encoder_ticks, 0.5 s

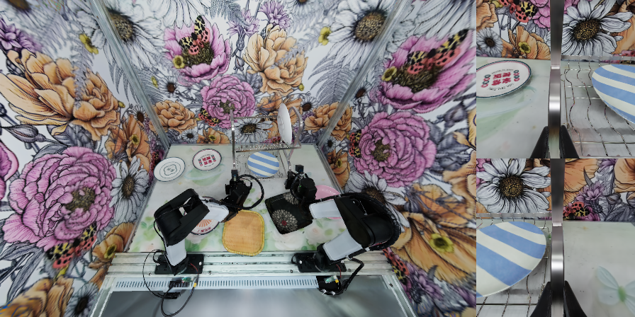R joints 13 95 22 59 9 2, 401 -241 117, 97 6 -23, 6 -100 0, 12. L joints -50 107 42 43 -51 -18, 374 68 119, 97 5 -23, 6 -100 1, 12. Camera -65 57 796, 65 -1 -76, -1 -100 0
2193,3126,2303,2719,2149,2076,12,1482,3261,2528,2541,1472,1848,12

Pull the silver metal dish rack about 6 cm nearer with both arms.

2213,3055,2243,2693,2153,2078,0,1444,3215,2481,2492,1421,1813,0
